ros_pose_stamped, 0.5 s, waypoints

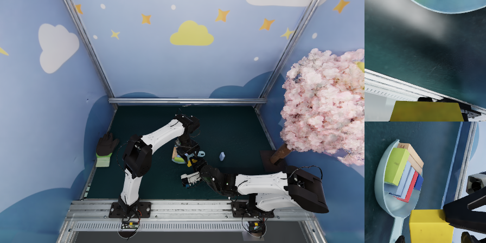R 199 -9 126, 74 52 -43, 35 25 90, 44. L 214 0 139, -35 -26 -90, 58 -82 1, 58. Camera -135 56 869, 64 -1 -77, 0 -100 1
right_pose: {position: {x: 0.1987, y: -0.0089, z: 0.1260}, orientation: {x: 0.390, y: 0.750, z: 0.473, w: 0.249}}
right_gripper: {position: 0.0438}
left_pose: {position: {x: 0.2144, y: 0.0004, z: 0.1386}, orientation: {x: 0.929, y: 0.293, z: -0.211, w: 0.075}}
left_gripper: {position: 0.0581}

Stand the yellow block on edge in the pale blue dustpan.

right_pose: {position: {x: 0.1727, y: -0.0364, z: 0.1432}, orientation: {x: 0.423, y: 0.736, z: 0.470, w: 0.243}}
right_gripper: {position: 0.0783}
left_pose: {position: {x: 0.2294, y: 0.0089, z: 0.1336}, orientation: {x: 0.937, y: 0.277, z: -0.202, w: 0.071}}
left_gripper: {position: 0.0476}
